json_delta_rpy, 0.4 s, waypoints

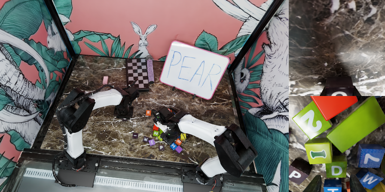R 168 -136 37, 3 3 -100, 76 -66 0, 38. L 269 118 19, 0 0 -100, 0 -100 0, 28. Camera -140 -20 920, 54 4 -84, 10 -100 2

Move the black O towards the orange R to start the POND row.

{"right": {"position": {"x": 3.3, "y": 3.1, "z": -10.6}, "rotation": {"roll": -1.2, "pitch": 1.3, "yaw": 0.0}}, "left": {"position": {"x": -2.5, "y": 1.0, "z": 30.6}, "rotation": {"roll": -1.9, "pitch": -1.8, "yaw": -2.1}, "grip": 0.43}}
